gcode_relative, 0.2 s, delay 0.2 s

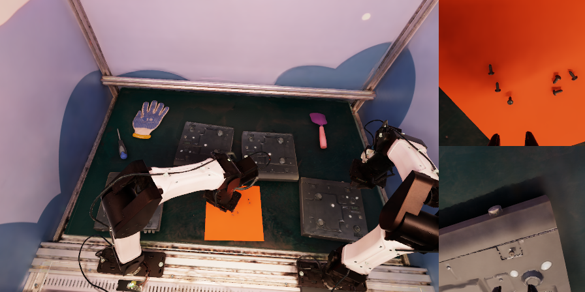R 281 -417 92, -1 0 -100, -39 -92 0, 18. L 185 39 63, -3 2 -100, -44 -90 0, 19. Camera -92 43 851, 55 2 -84, 6 -100 2

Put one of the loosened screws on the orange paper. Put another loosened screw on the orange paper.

T1 G91 G1 X0.2 Y0.7 Z-0.2 A0.0 B0.0 C0.0 S19.9
T2 G91 G1 X24.3 Y17.1 Z1.5 A-0.2 B0.1 C0.8 S20.1
